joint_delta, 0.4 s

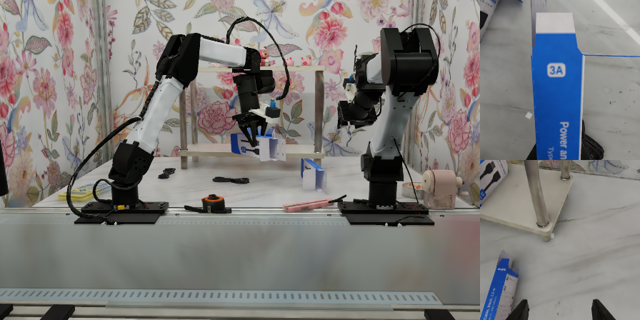R joints 1 54 36 -18 -9 -6, 312 -280 174, 80 16 -58, 20 -98 0, 50. L joints -43 124 116 -82 13 98, 282 -8 129, -15 -16 -98, -64 77 -3, 22. Camera -1071 -17 333, 98 4 -19, 4 -100 -1

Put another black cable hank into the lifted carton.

R620552530490456448501 L697331339486529509499
